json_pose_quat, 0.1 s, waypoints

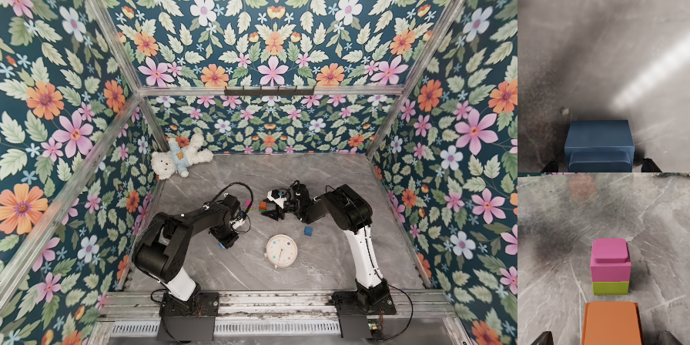R 384 33 26, 15 95 -28, 99 -16 -2, 66. L 229 200 17, -1 0 -100, -68 -73 1, 54. Camera -118 62 886, 64 0 -77, -1 -100 0
{"right": {"position": [0.384, 0.033, 0.026], "rotation": [0.394, -0.613, -0.515, -0.451], "gripper": 0.066}, "left": {"position": [0.229, 0.200, 0.017], "rotation": [0.002, 0.931, -0.365, -0.003], "gripper": 0.054}}

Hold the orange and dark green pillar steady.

{"right": {"position": [0.384, 0.033, 0.028], "rotation": [0.398, -0.607, -0.515, -0.457], "gripper": 0.068}, "left": {"position": [0.229, 0.200, 0.016], "rotation": [0.001, 0.931, -0.366, -0.005], "gripper": 0.053}}
